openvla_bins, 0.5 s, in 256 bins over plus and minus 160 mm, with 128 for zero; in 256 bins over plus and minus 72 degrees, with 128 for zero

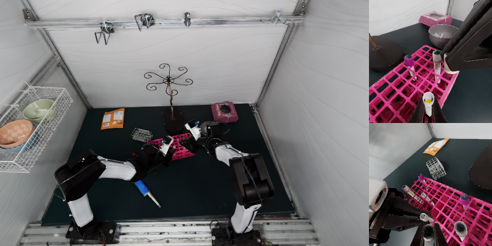R -10 98 888, -87 1 50, 47 -30 83, 14. L -58 140 918, 62 -28 74, 75 50 -44, 11. Camera 876, -1 -64 -77

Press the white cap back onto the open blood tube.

128 128 128 128 128 128 0 128 128 128 128 128 128 0
